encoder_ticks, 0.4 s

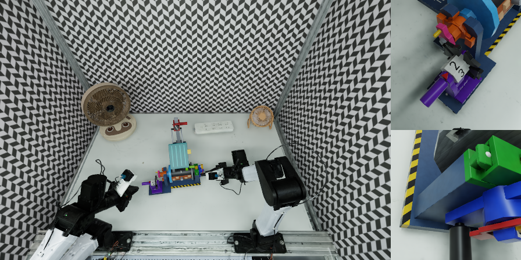R joints 10 100 33 11 -53 -85, 287 -114 41, 18 85 -50, 86 11 49, 14. L joints -19 22 23 -43 17 16, 167 196 146, 57 -52 -64, -67 -74 0, 0. Camera -114 -60 871, 64 1 -77, 1 -100 -1
2165,3184,2429,2175,1441,1081,14,1835,2301,2315,1556,2245,2234,0

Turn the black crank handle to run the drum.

2162,3195,2439,2181,1443,1080,0,1835,2301,2315,1556,2245,2234,0
